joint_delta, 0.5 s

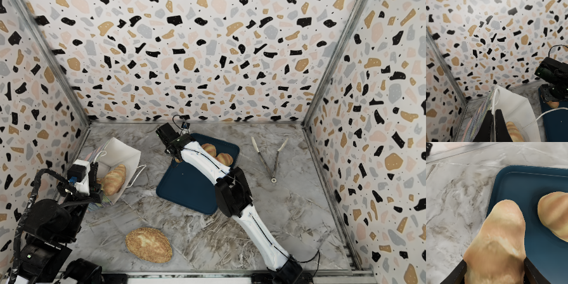R joints 42 151 144 -53 22 48, 499 58 86, 61 2 -79, -16 -98 -15, 55. L joints -19 23 33 -8 -14 17, 238 265 335, 100 -8 4, -7 -96 -28, 3. Camera -137 -64 879, 65 -2 -76, -1 -100 1

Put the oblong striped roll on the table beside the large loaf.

R501489516492505504498 L500500500500500500497
